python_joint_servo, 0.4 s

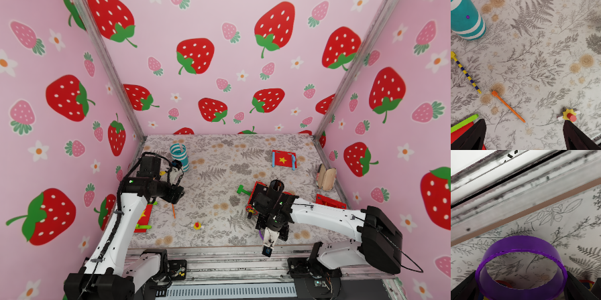R joints 54 79 46 -56 1 -103, 127 -139 51, 2 0 -100, 41 91 1, 81. L joints -3 62 60 -59 13 24, 253 257 190, 45 -25 -86, -49 -87 0, 76. Camera -132 66 863, 67 -2 -74, -2 -100 1
right.servo_j([0.942, 1.375, 0.802, -0.985, 0.023, -1.800])
right.gripper.move(0.081)
left.servo_j([-0.050, 1.087, 1.051, -1.037, 0.229, 0.416])
left.gripper.move(0.076)

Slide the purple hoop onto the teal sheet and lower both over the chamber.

right.servo_j([0.942, 1.365, 0.811, -1.008, 0.018, -1.810])
right.gripper.move(0.073)
